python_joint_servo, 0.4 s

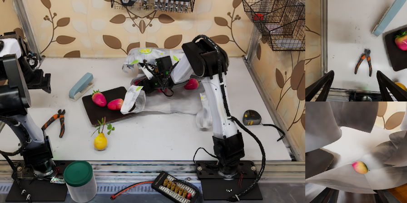R joints 26 124 65 26 -19 -11, 457 -9 31, 56 65 -51, 75 -66 -1, 60. L joints 20 72 60 -60 6 16, 252 381 151, 32 2 -95, 7 -100 0, 92. Camera -521 -55 756, 76 0 -65, 0 -100 0
right.servo_j([0.461, 2.172, 1.143, 0.449, -0.323, -0.193])
right.gripper.move(0.060)
left.servo_j([0.356, 1.252, 1.050, -1.054, 0.099, 0.272])
left.gripper.move(0.092)

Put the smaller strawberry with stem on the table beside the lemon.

right.servo_j([0.457, 2.140, 1.139, 0.410, -0.338, -0.207])
right.gripper.move(0.056)
